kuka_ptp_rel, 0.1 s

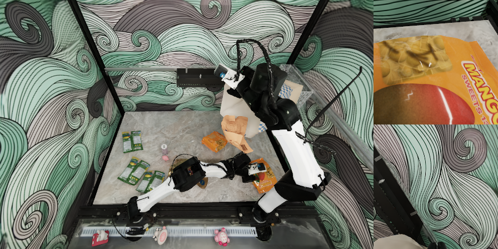R joints 36 93 133 -42 26 -60, 362 -116 592, 98 19 -3, 12 -47 87, 3. L joints -68 151 112 9 22 15, 193 -347 37, -5 -88 -46, -100 7 -3, 37. Camera -153 60 887, 65 0 -76, 0 -100 0

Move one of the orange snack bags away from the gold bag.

R: GRIP(0.0)
L: PTP_REL {A1 -0.15, A2 -1.18, A3 -0.66, A4 0.46, A5 -0.56, A6 -0.82}
L: GRIP(36.6)
